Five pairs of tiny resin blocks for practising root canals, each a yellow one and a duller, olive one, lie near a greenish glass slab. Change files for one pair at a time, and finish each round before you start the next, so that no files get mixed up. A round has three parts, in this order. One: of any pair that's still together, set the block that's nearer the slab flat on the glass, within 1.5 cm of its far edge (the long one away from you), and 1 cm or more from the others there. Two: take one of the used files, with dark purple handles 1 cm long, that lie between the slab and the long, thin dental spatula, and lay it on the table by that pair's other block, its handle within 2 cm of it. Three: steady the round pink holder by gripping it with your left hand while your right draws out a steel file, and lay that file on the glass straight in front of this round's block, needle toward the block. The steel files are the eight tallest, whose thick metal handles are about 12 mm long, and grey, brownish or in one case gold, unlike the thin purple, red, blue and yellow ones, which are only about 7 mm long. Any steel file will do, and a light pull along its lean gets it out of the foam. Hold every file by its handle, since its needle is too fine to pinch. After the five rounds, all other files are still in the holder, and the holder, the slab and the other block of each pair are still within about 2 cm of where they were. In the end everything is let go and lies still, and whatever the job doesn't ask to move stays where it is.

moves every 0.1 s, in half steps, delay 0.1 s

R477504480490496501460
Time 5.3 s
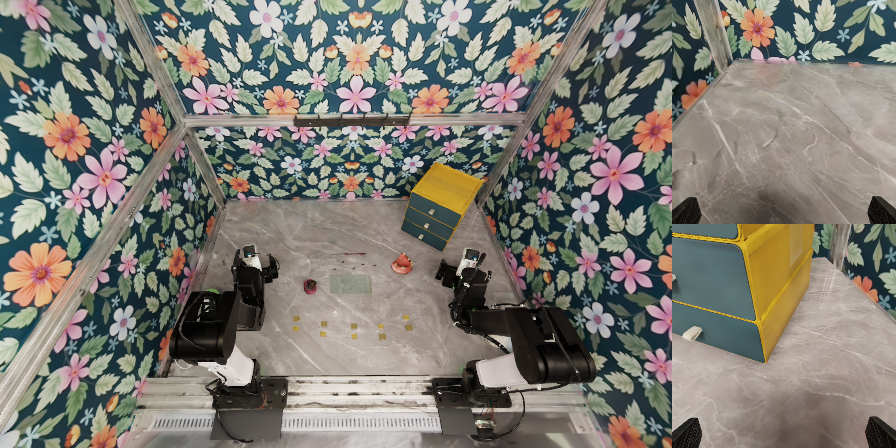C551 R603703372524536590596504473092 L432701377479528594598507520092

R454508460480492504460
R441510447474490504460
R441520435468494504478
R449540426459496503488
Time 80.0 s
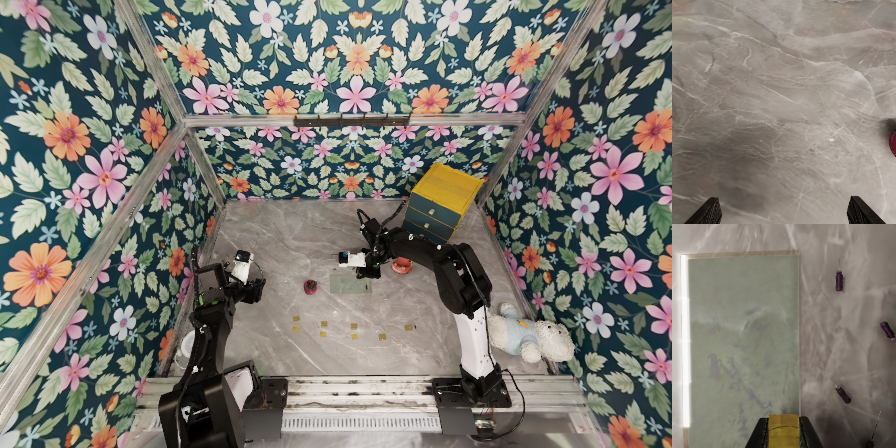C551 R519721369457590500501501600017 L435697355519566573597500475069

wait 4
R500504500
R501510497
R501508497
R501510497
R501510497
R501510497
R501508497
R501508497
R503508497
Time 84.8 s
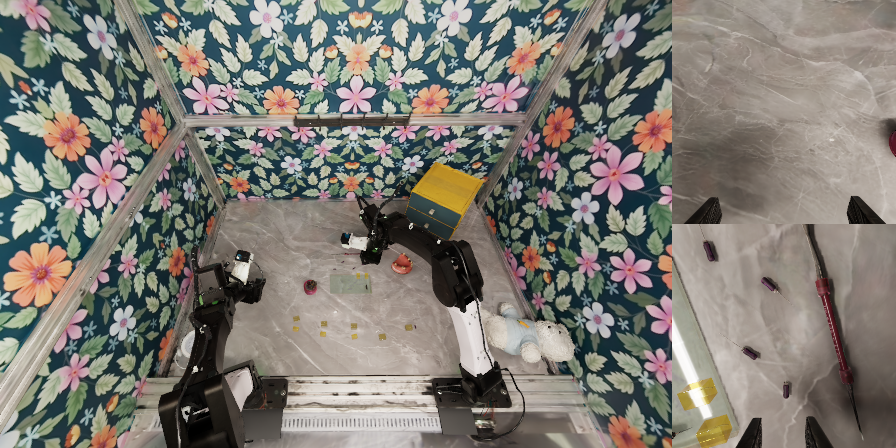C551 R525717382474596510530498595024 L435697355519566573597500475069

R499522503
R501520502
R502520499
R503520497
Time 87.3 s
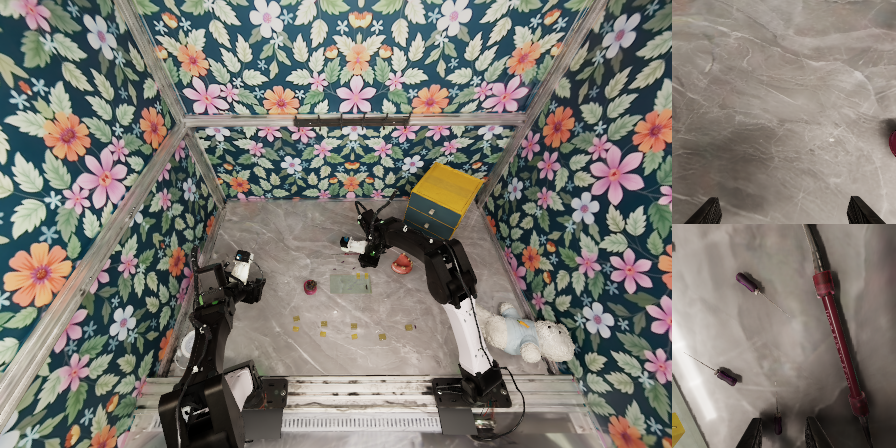C551 R525725384476597510533499594024 L435697355519566573597500475069

R495500497
R494500496
R494500496
R495500497
R497500497
hold
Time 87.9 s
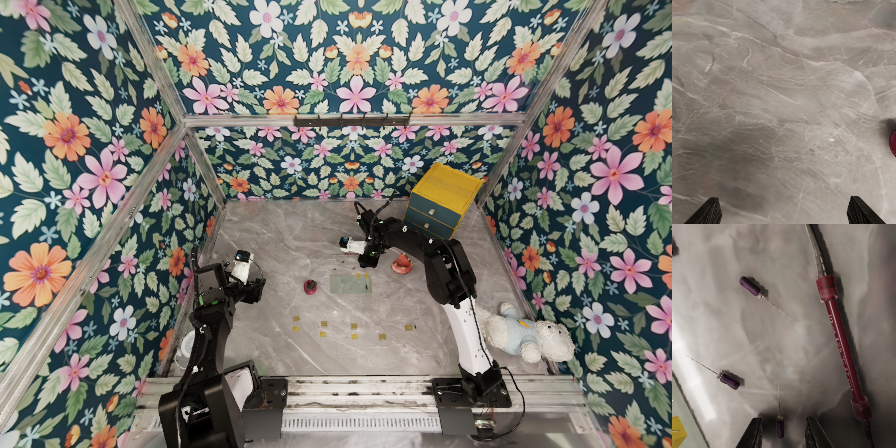C551 R524725383476596510533499595024 L435697355519566573597500475069

hold
hold
R499500498498498501477
R499500498498498501477
R499500498498498501492
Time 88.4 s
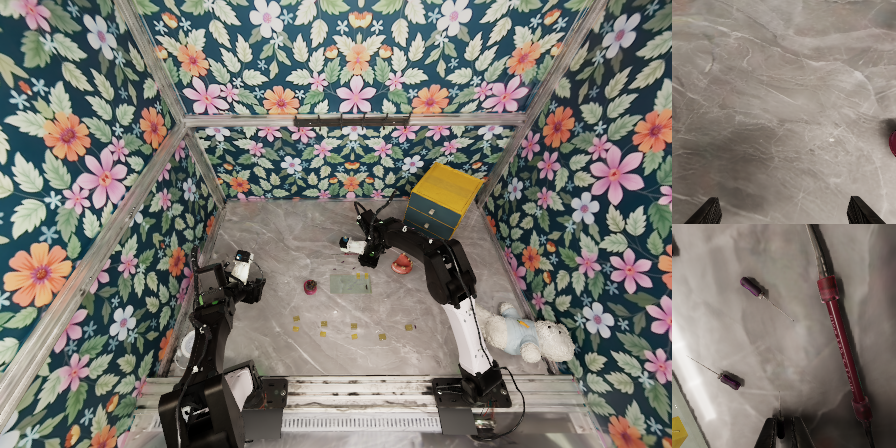C551 R524725383475596509533499595003 L435697355519566573597500475069

hold
hold
hold
hold
hold
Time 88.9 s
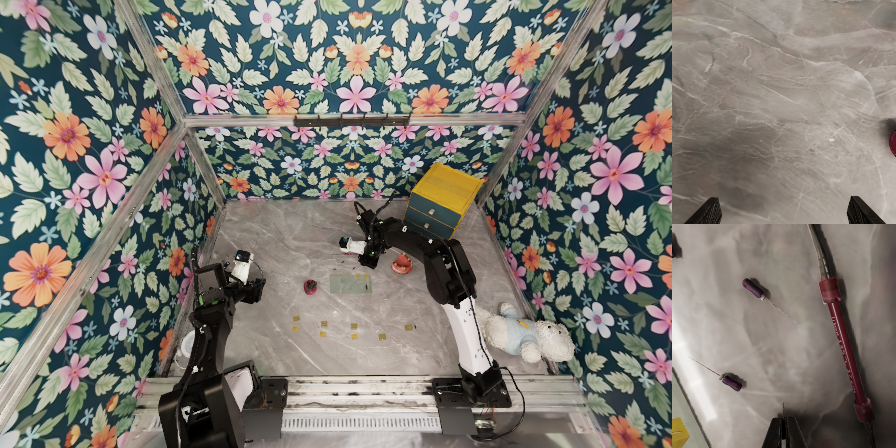C551 R524725383475596509533500595003 L435697355519566573597500475069

L513506500498516501500
L527512500496532499500
R503492501 L542516499494546500500
R502484499 L549514497496554499500
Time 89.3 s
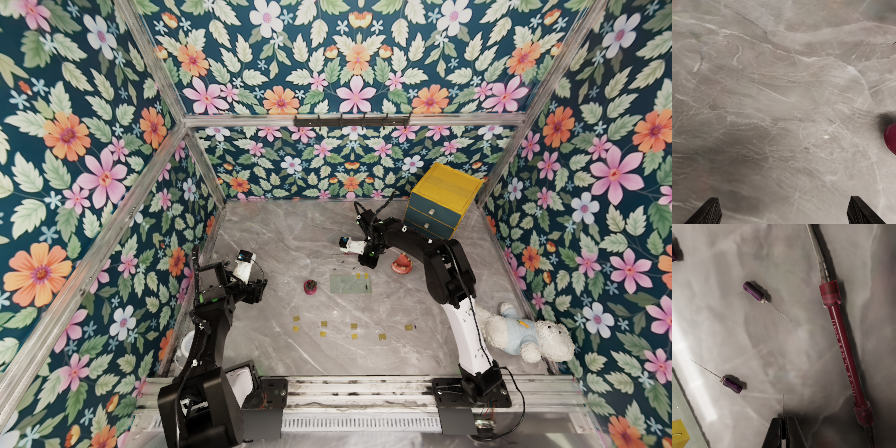C551 R524725383475596509532500595003 L437698355524568570595499468069

R502458499 L553512496497558497500
R502432499 L554514493499560496500
R500418479499510498499 L554514491500558494500
R500414454499520496499 L553512487501556491500
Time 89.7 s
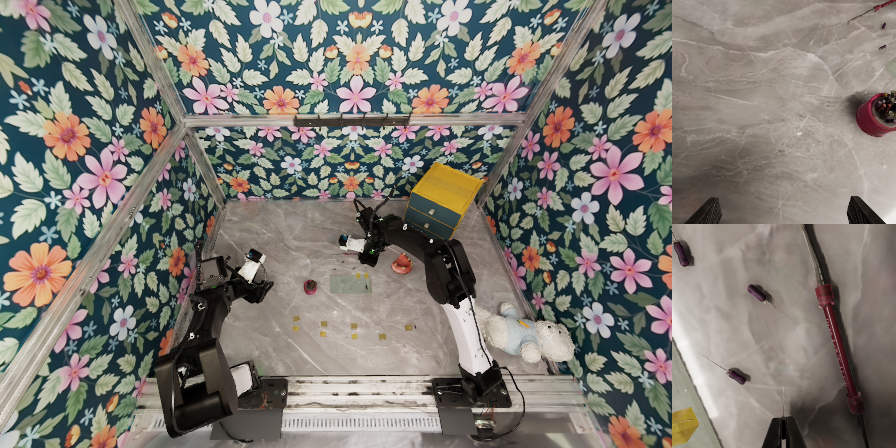C551 R524720384475596508532500595003 L443702356543570558582496443069

R501422443498524494499 L546508487503546491500
R498428429501534496499 L548508487505548488500
R501440424502542493499 L550508486506548486500
R508458439502538493499 L544506488506540486500
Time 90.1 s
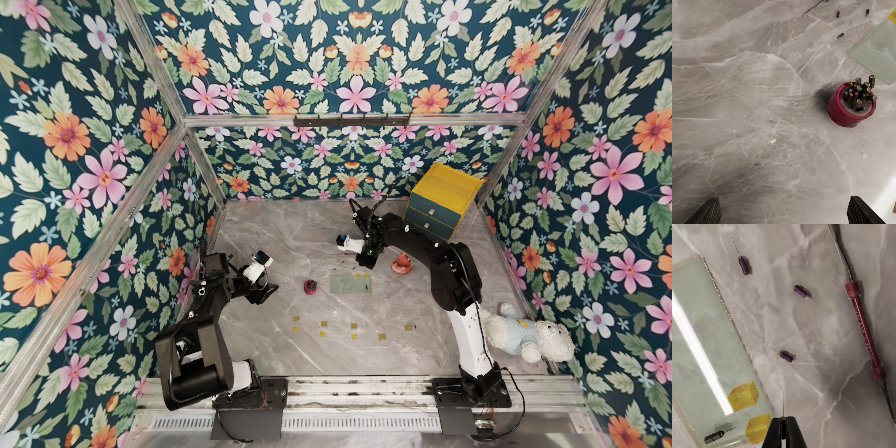C551 R522713372478597506542503591003 L448704356557568547568494427069

R507462443504542494499 L544506486507540483500
R510464440507546496499 L546506485510542480500
R515468449507542496499 L541504489508538480500
R512464446510544499499 L543506489512538477500
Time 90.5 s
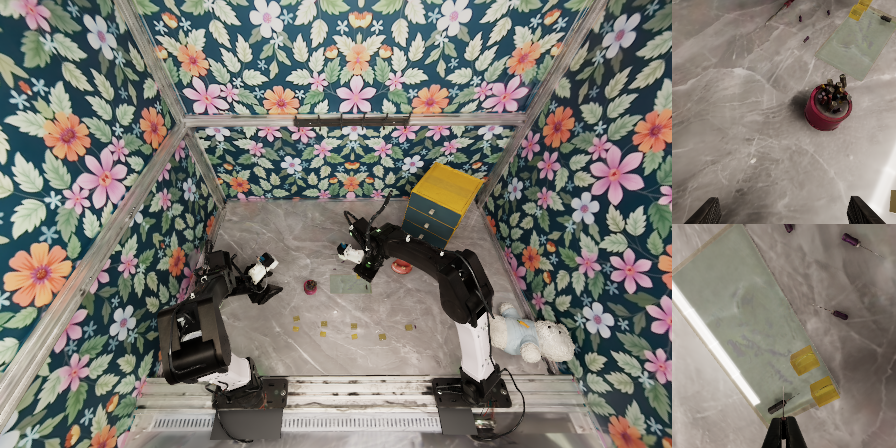C551 R523712360485599505556504583003 L452707356568562539554494416069

R512464446513548500499 L544506488513540475500
R516470453512542498499 L540504487511532475500
R518470450513544500499 L543506489514532472500
R523476447515548500499 L543506489517532467500
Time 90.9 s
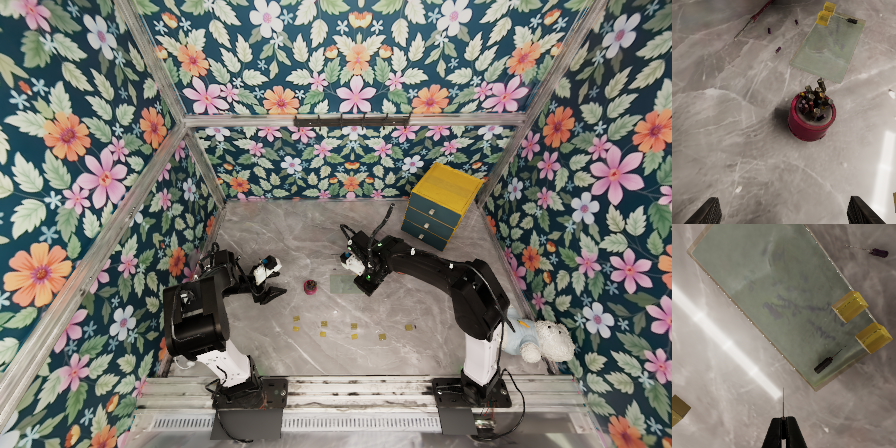C551 R523710350487599508569503573003 L456709356578555531539496408069

R526480456513542500499 L537504490514528470500
R527480454515544501499 L546510494512524471500
R531482452518548503499 L557510494514522472500
R531484459515542501499 L553508496511516475500
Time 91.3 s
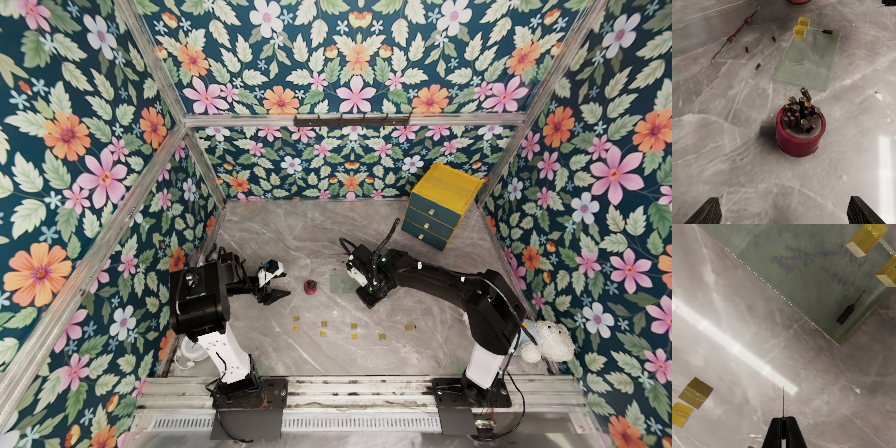C551 R527710339491599512580500560003 L461713357587544523526499404069

R533486458516546503499 L537508497508510480500
R539492458518550505499 L523506495505506484500
R539496464518544503499 L517508488498504486500
R540496462518544505499 L518512484494504487500
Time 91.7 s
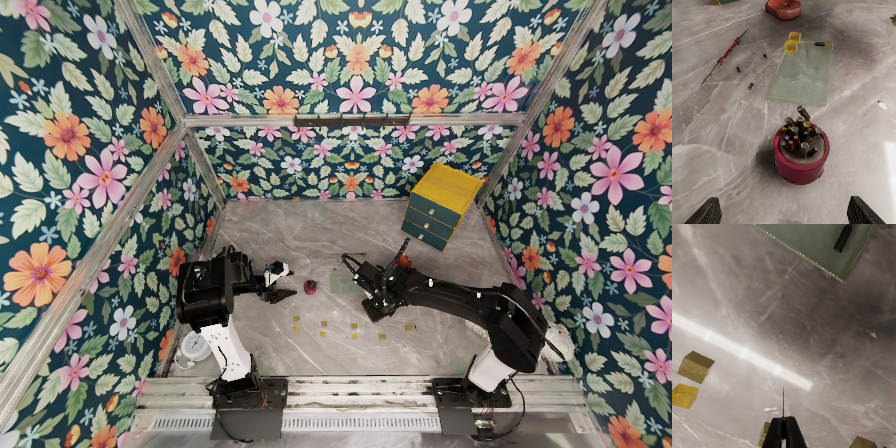C551 R532711330494599514588499547003 L465714359589539522522504403069

R537496471519544507499 L515510482494502489500
R541502470518542505499 L515508482494502489500
R533504479518536505499 L515506481493502490500
R526508490518532505499 L514506479490502488500
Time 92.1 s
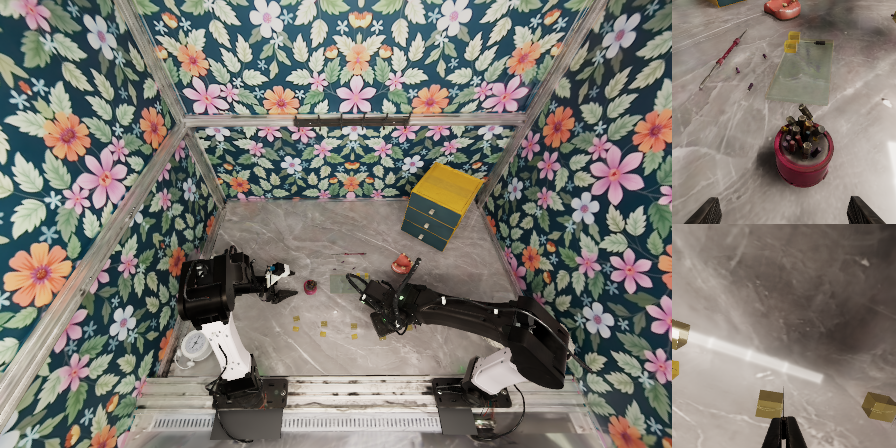C551 R537713322496598518595498532003 L465715359590538522522506403069

R522510497516528505499 L512504477488502489500
R517508501516524505499 L512504477488502489500
R513502506517520507499 L512502477488502489500
R509500510517516507499 L510502480489502491500
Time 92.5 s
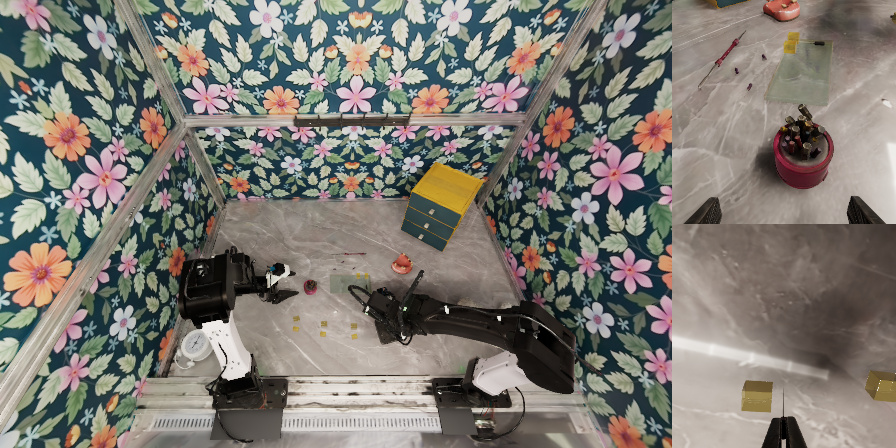C551 R540717318499598519597497522003 L466716359590537521521504402069

R508500512516512505499 L507500483492500494500
R506502513516510503499 L505500490
R508504512514510504499 L503500495
R508506512514510504499
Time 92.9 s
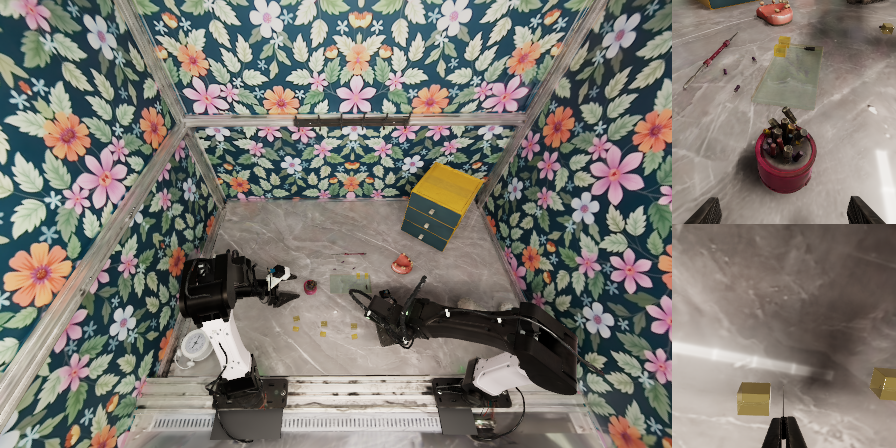C551 R541718317498598521598498519003 L467716356592535520521500402069

R510504512513508502499 L499498503
R506498513513508502499 L499498503
R506494513513506502499 L499498503
R507494515513506502499 L499498503
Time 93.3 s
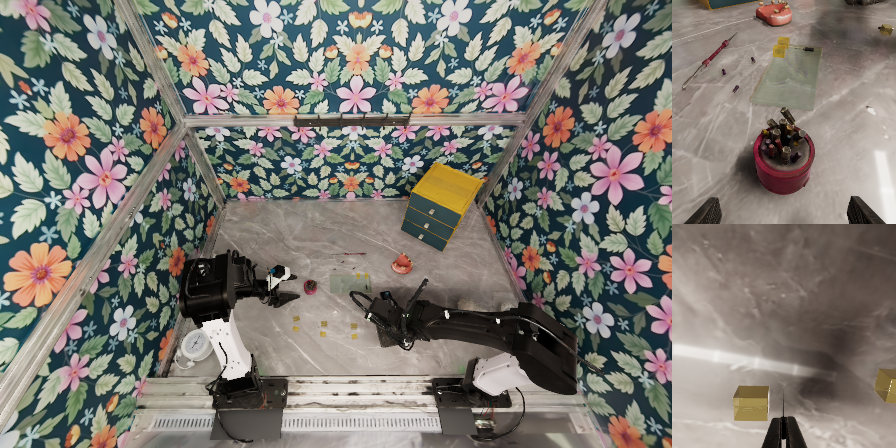C551 R541720317497598521598499518003 L467716356592535520521499402069

R509494514513506500499
R509494514513506500499 L499498503
R507492510511504501499 L499498503
R503492510509504501499
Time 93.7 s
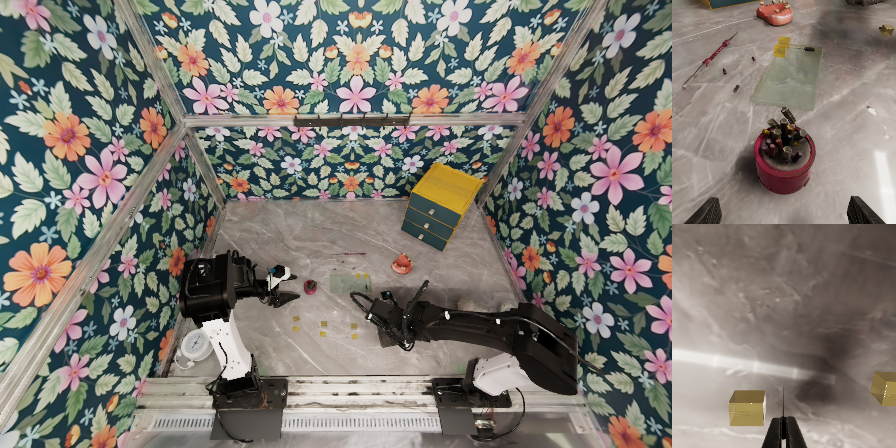C551 R542720318498597524599498517003 L467717356592535520521499402069

R500494506
hold
hold
hold
